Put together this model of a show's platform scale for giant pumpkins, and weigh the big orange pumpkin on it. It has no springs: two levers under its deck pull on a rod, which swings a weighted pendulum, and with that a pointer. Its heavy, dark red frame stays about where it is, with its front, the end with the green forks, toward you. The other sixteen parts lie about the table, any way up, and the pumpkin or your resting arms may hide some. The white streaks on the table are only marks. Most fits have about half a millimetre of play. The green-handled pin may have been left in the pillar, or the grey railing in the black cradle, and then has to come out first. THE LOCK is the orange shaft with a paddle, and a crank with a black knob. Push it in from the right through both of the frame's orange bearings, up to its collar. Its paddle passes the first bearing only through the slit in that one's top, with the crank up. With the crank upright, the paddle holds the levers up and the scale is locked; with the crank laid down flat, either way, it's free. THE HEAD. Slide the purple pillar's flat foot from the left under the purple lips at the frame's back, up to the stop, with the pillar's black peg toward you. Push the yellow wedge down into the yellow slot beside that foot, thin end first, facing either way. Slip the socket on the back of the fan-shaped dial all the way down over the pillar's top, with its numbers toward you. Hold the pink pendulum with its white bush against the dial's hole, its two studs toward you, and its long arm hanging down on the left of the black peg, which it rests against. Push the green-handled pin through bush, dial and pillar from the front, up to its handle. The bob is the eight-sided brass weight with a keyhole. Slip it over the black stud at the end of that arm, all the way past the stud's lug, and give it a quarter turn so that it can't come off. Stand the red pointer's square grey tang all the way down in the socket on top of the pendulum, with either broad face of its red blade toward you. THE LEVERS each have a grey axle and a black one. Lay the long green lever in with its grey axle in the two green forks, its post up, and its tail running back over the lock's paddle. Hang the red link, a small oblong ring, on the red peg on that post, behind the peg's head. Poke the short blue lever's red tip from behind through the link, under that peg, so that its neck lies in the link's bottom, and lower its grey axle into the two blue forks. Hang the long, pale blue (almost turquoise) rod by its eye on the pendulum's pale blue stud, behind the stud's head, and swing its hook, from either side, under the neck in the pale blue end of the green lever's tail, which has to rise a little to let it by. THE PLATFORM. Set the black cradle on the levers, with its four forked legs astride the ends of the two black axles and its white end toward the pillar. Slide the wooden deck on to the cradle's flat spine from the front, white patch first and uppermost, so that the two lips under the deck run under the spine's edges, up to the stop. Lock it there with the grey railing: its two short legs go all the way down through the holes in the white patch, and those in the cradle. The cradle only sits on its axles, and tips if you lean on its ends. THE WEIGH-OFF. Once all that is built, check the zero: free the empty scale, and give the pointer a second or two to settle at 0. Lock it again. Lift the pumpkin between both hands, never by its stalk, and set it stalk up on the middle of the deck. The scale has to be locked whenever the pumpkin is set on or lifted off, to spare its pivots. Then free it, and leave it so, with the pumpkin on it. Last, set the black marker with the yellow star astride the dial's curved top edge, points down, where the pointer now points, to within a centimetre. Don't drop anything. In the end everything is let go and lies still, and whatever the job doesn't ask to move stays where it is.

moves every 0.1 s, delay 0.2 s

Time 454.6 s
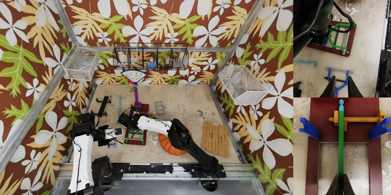C551 R483713354501587550600502494009 L455679317547584528516523404020

R507510501497501498492
R507510501497501497492
R507510501497501497492
R506510501498501498492
R505510501498501498492
R506510501498501498492
R506510501498501498492
R506510501498501498492
R506510501498501498492
R506508501498501497492
R506505501498501497492
R506503501498501497492
R505500502498501498492
R505499502498501498492
R505498502498501498492
R505499501498501497492
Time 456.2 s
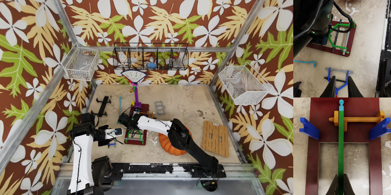C551 R483713354501587550600503494008 L455679317547584528516523404020

R505499501498501497492
R504499500499501497492
R504499500
R503499499
R503499499
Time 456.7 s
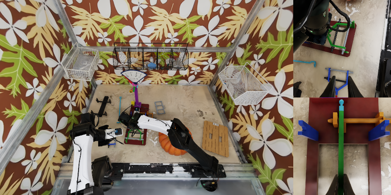C551 R484712355501587549600502493008 L455679317547584528516523404020

R503500498
R503500499
R502500499
hold
hold
